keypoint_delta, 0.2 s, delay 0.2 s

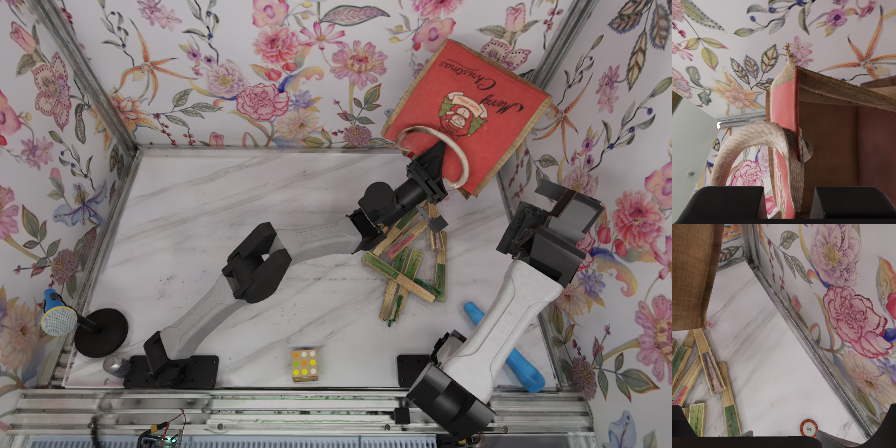R 381 676 372, 35 70 62, 87 0 -49, 53. L 232 605 588, 77 -42 47, 17 86 49, 6. Camera 932, 2 84 54, 100 -2 0

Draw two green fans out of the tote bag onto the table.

R500500500496501502504501498 L494501502502507499503515509
